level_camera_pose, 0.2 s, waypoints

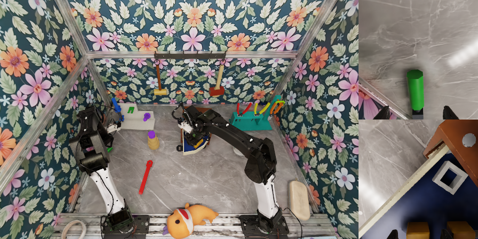R 60 752 477, -20 96 19, 70 0 72, 39. L -413 816 504, 0 100 0, 78 0 -63, 52. Camera 889, 0 77 64, 100 1 0
R515688369480596519570500572039 L397704376500600500578500437052

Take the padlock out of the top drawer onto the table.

R515690369481597518569500572040 L397704376500600500578500437051
